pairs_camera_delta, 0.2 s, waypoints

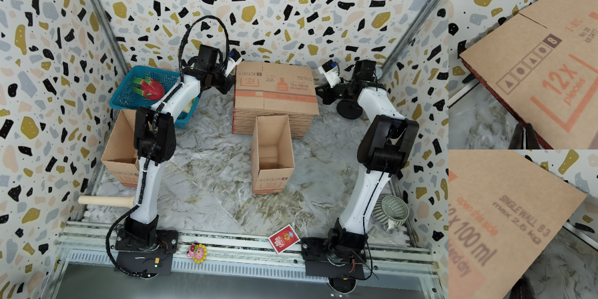R 367 -236 966, -53 -23 81, 77 -53 35, 0. L 33 -266 947, 61 -14 78, 64 66 -38, 0. Camera 859, 1 -52 -86

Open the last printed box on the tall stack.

R: position x=+1 y=-1 z=+1 rotation rx=+0.1 ry=+0.7 rz=+0.0 | L: position x=-5 y=-3 z=+2 rotation rx=+0.4 ry=-1.6 rz=-0.6
